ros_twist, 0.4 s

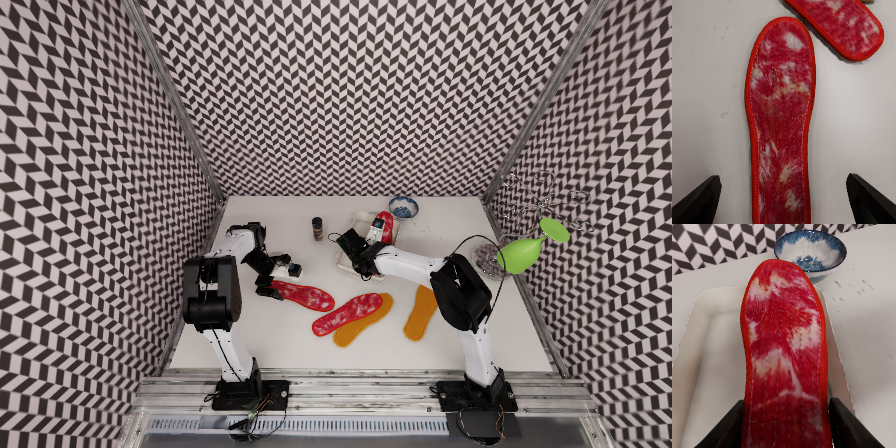R 437 -60 86, 74 -33 -59, -39 -92 2, 56. L 299 238 61, -14 -48 -87, -97 26 1, 93. Camera -116 69 889, 63 1 -78, 0 -100 -1

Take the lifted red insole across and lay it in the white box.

right_twist: {linear: {x: -0.005, y: -0.009, z: -0.069}, angular: {x: 0.01, y: 0.04, z: 0.00}}
right_gripper: {position: 0.040}
left_twist: {linear: {x: -0.002, y: -0.013, z: -0.079}, angular: {x: 0.00, y: 0.01, z: 0.00}}
left_gripper: {position: 0.093}
